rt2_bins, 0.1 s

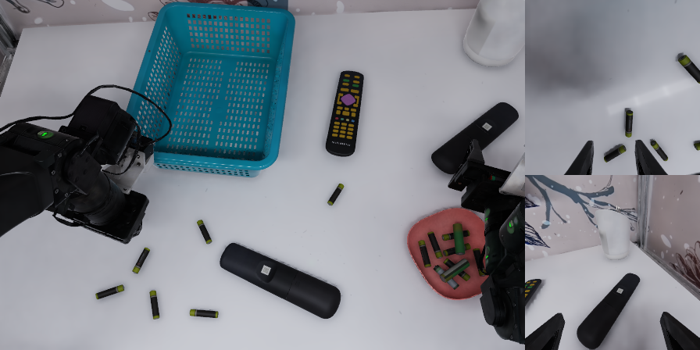R 365 -343 127, 96 -23 -16, -25 -96 -10, 87. L 267 226 82, 9 0 -100, -33 -94 -3, 35. Camera 10 -15 724, 47 4 -88, 3 -100 -3

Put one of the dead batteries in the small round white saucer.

0 128 128 128 128 128 128 0 127 127 123 127 128 127 154
